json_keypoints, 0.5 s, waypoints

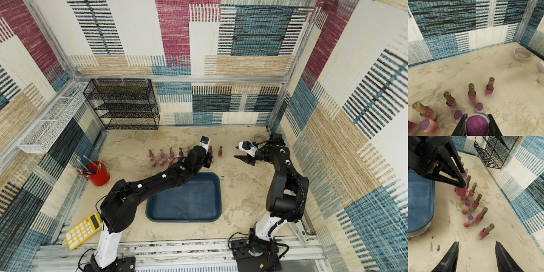R 380 -300 194, 51 78 -37, 85 -40 33, 45. L 413 -152 179, 76 -49 -42, -54 -84 1, 24. Camera -116 -48 911, 65 -10 -75, -14 -99 2
{"right": {"points": [319.6, -394.0, 237.6, 352.7, -287.5, 182.9, 407.9, -313.1, 204.4]}, "left": {"points": [321.8, -92.8, 229.8, 401.4, -169.9, 179.1, 424.8, -133.2, 178.7]}}

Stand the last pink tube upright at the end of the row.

{"right": {"points": [272.1, -385.8, 256.2, 321.1, -292.9, 189.9, 370.5, -318.9, 220.9]}, "left": {"points": [331.7, -150.7, 207.7, 417.5, -215.5, 153.7, 428.0, -198.5, 153.6]}}
